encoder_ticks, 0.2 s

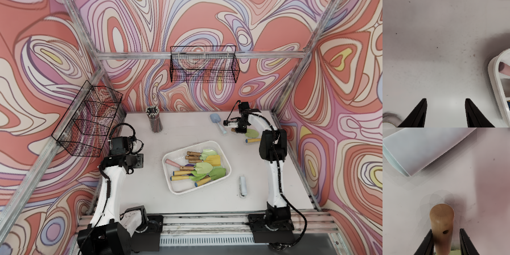R joints 5 141 121 -52 0 -75, 547 -252 30, 30 4 -95, 94 -17 29, 33. L joints 11 61 51 -52 5 8, 257 340 163, 48 2 -88, 4 -100 0, 50. Camera -122 64 892, 63 0 -78, -1 -100 -1
2109,3654,3425,1455,2044,1194,33,2178,2741,2628,1462,2099,2138,50

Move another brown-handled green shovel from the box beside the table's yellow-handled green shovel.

2123,3628,3534,1307,2045,1203,38,2178,2741,2628,1462,2099,2138,50
